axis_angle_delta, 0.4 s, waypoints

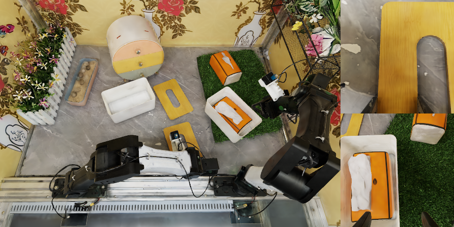R 284 -382 182, 51 35 -78, 55 -83 -1, 61. L 134 -65 14, 54 16 -83, 29 -96 0, 44. Camera -103 -20 846, 46 -2 -89, -1 -100 2

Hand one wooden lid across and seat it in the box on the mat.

right position: 0.0 0.0 0.0; rotation: 0.32 -0.65 0.69 0.6; gripper: 6.2
left position: 0.5 0.0 4.5; rotation: 0.00 0.00 -1.00 19.4; gripper: 3.0
